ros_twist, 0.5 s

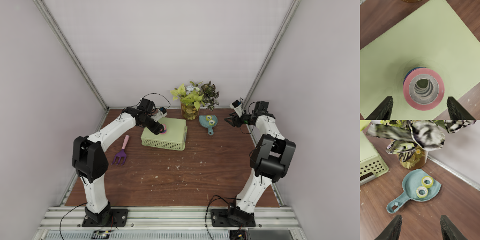R 505 -366 168, 61 58 -54, 69 -73 0, 51. L 446 79 142, 34 -35 -87, -71 -70 0, 73. Camera -53 -65 796, 65 1 -76, 0 -100 -1

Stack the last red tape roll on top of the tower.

right_twist: {linear: {x: 0.000, y: 0.000, z: 0.000}, angular: {x: 0.00, y: 0.00, z: 0.00}}
right_gripper: {position: 0.051}
left_twist: {linear: {x: -0.083, y: 0.086, z: 0.087}, angular: {x: 0.00, y: -0.01, z: 0.00}}
left_gripper: {position: 0.073}
